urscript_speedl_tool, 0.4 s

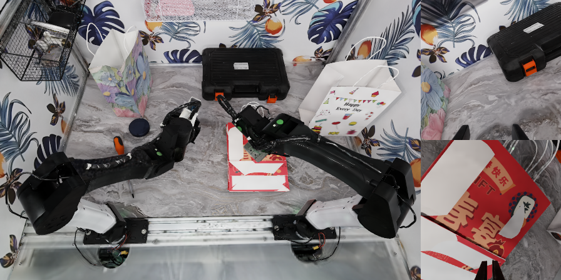R 165 693 382, 13 89 44, 72 -39 57, 6. L -77 652 479, 13 27 95, 90 37 -23, 39. Camera 837, 0 87 50, 100 0 0

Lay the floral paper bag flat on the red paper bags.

speedl(in_tool([-0.103, -0.140, -0.079, 0.22, 0.35, -0.84]), a=5) # right
rq_move(255) # right
speedl(in_tool([0.027, -0.208, 0.111, 0.78, 0.15, -0.21]), a=5) # left
rq_move(146) # left
